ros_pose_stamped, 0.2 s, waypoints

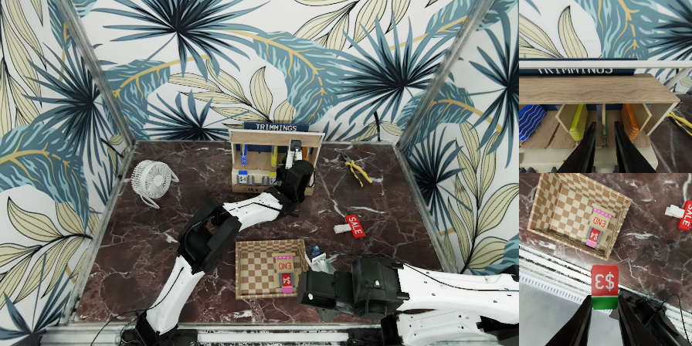R 75 -114 175, 27 8 -96, 41 -91 4, 31. L 514 -70 175, 98 -7 -20, -7 -100 1, 22. Camera -115 58 879, 62 -2 -78, -1 -100 2
right_pose: {position: {x: 0.0753, y: -0.1137, z: 0.1750}, orientation: {x: -0.967, y: -0.210, z: -0.144, w: 0.011}}
right_gripper: {position: 0.0307}
left_pose: {position: {x: 0.5141, y: -0.0701, z: 0.1752}, orientation: {x: 0.773, y: -0.022, z: 0.634, w: 0.026}}
left_gripper: {position: 0.0224}

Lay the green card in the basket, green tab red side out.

right_pose: {position: {x: 0.0753, y: -0.1134, z: 0.1750}, orientation: {x: -0.967, y: -0.210, z: -0.144, w: 0.011}}
right_gripper: {position: 0.0204}
left_pose: {position: {x: 0.5218, y: -0.0697, z: 0.1706}, orientation: {x: 0.776, y: -0.027, z: 0.630, w: 0.026}}
left_gripper: {position: 0.0217}
